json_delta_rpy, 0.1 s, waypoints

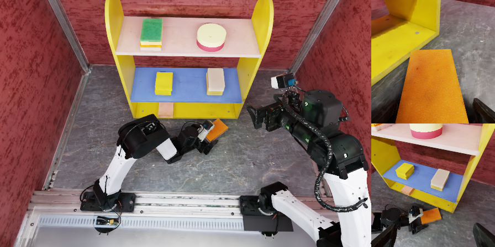R 210 -209 401, 82 38 -42, 42 -91 0, 90. L 310 -96 17, 59 -70 -41, -77 -64 -2, 86. Camera -191 22 923, 53 -1 -85, 2 -100 2

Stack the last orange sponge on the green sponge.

{"right": {"position": {"x": 0.5, "y": 0.1, "z": -0.8}, "rotation": {"roll": 0.0, "pitch": 0.4, "yaw": 0.0}, "grip": 1.00}, "left": {"position": {"x": 0.4, "y": 0.3, "z": -0.2}, "rotation": {"roll": 0.2, "pitch": -0.3, "yaw": 0.7}, "grip": 0.74}}
